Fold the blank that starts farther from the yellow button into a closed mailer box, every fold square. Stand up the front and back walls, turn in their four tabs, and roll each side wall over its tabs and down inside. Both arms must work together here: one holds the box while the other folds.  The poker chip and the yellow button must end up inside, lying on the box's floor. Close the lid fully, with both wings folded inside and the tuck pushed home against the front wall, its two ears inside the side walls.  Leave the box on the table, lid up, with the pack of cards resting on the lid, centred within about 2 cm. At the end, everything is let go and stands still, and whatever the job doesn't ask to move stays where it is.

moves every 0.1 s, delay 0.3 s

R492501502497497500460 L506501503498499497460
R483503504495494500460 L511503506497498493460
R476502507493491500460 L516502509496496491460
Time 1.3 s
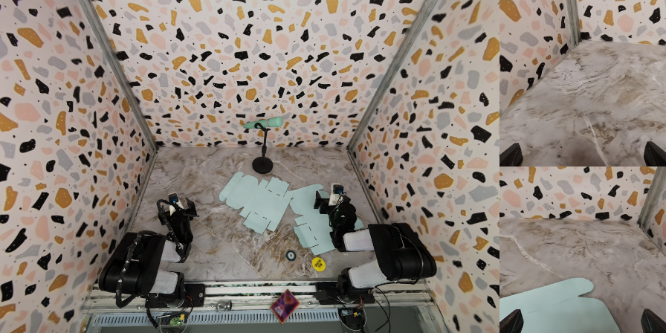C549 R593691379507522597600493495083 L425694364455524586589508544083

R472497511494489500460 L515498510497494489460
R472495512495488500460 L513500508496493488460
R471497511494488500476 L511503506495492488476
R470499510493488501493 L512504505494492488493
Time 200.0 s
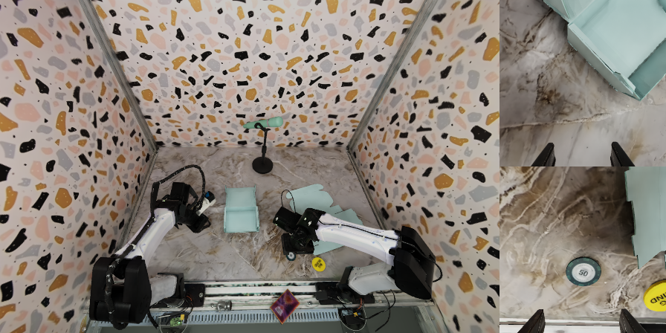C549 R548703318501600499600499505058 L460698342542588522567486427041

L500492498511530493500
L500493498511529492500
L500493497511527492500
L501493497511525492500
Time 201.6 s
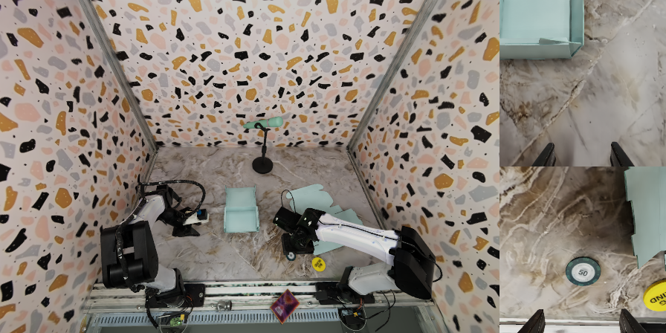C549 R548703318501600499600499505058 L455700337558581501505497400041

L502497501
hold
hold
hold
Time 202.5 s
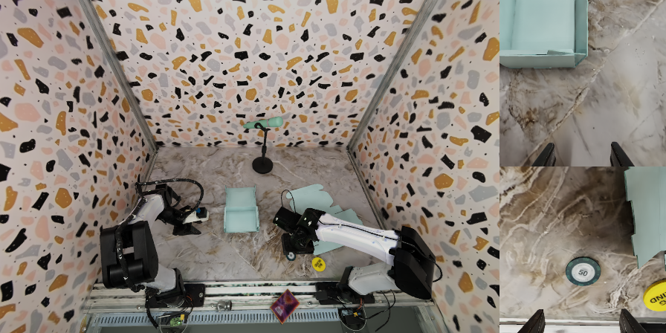C549 R549703318501600499600499505058 L456698337561579502505498400041

R491520504502500503500
R490516505502501503500
R492516504
R494514503
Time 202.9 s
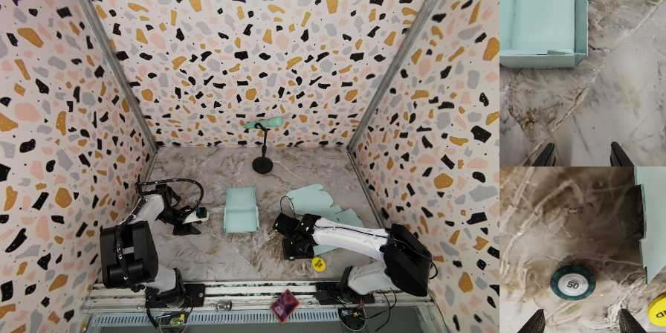C549 R550712316503600498600497506058 L456698337561579502505498400041

R495510503
R496508502
R498508500
R499507499
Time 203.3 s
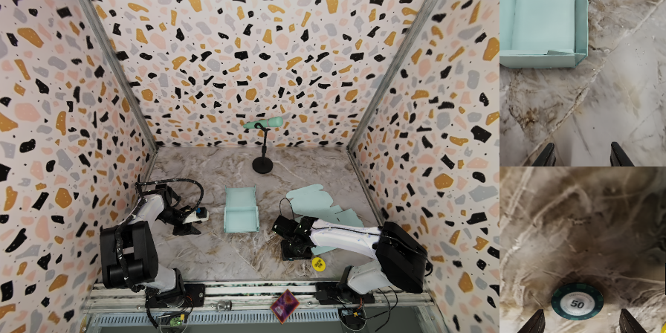C549 R550715316502600498600498505058 L456698337561579502506499400041

R500508499
R499508499
R499508499
R499508499
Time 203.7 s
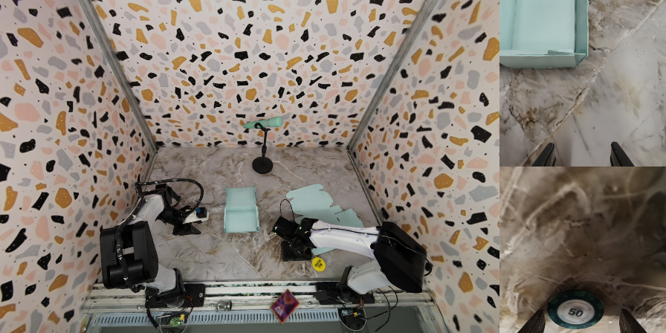C549 R550717316502600499600499505058 L456698337561579502506499400041

R499507499
R499507499
R499507499
R499507499
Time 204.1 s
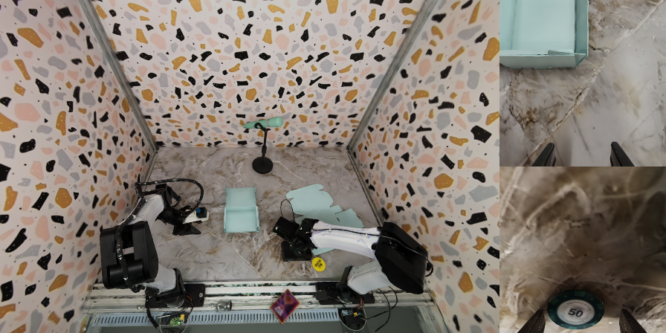C549 R550717316501600499600499505058 L456698337561579502506499400041

R499507499
R499507499
R499507499
R499507499500500500474
R499507499500500500474
R500507499500500499486
R500507499500500500494
R500507499500500500494
R500507499500500500494
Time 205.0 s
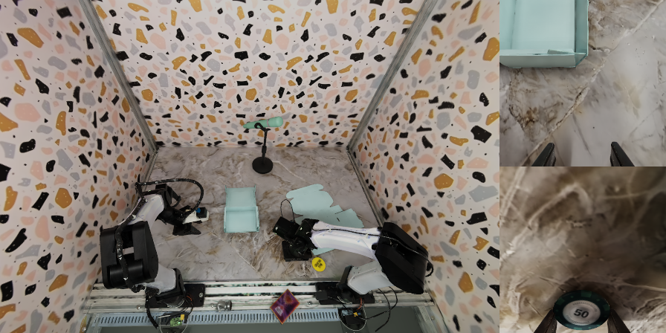C549 R550717316500600499600500505039 L456698337561579502506498400041

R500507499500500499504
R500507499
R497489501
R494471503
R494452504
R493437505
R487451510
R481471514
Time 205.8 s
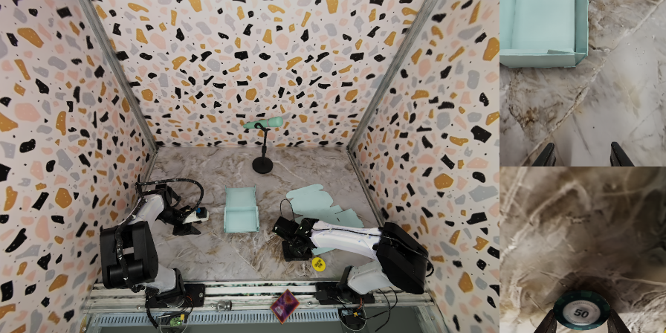C549 R548712317501600499600499505039 L456698337561579502506498400041

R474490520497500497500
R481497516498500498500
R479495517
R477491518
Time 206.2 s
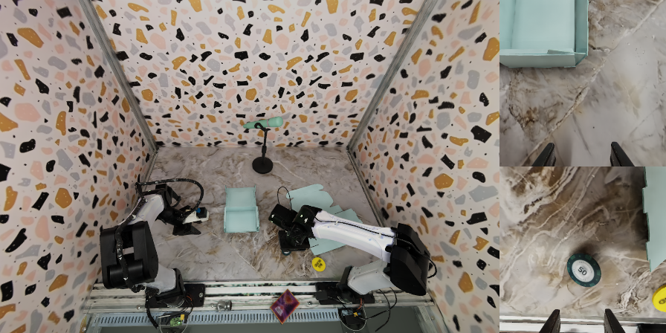C549 R541701322501600499600499505033 L456698337561579502506498400041

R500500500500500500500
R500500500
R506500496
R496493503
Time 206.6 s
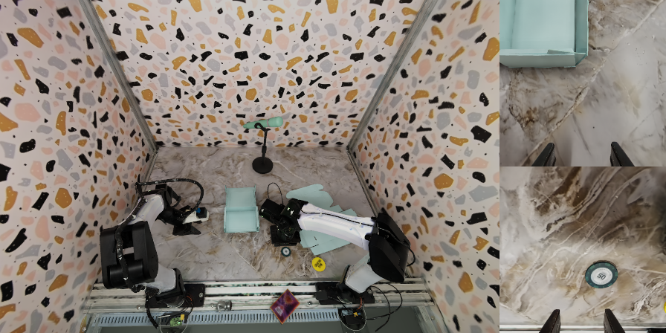C549 R537702324502600498600498505033 L456698337561579502506498400041

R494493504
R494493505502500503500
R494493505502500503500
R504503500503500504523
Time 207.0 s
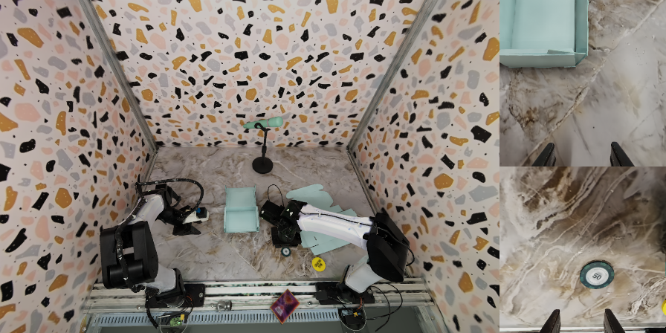C549 R539703323504600497600496505033 L456698337561579502506498400041

R512510496504499506523
R515512494503500505513
R509516497502500504500
R499518503502500503500
R497519504501499503500
